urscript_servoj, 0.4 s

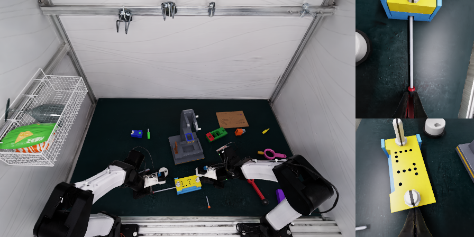R joints 28 93 33 -6 -39 -54, 212 -73 16, -1 71 -71, 100 1 0, 0. L joints -21 75 31 -37 24 56, 164 171 20, -4 -43 -90, -98 -18 12, 10. Camera -121 56 877, 64 -1 -77, -1 -100 1
servoj([0.4823, 1.6297, 0.5843, -0.0960, -0.6789, -0.9499]) # right
rq_move(255) # right
servoj([-0.3591, 1.3171, 0.5387, -0.6525, 0.4207, 0.9791]) # left
rq_move(229) # left

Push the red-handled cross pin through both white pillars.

servoj([-0.4429, 1.3643, 0.5686, -0.6022, 0.4049, 0.8922]) # left
rq_move(240) # left
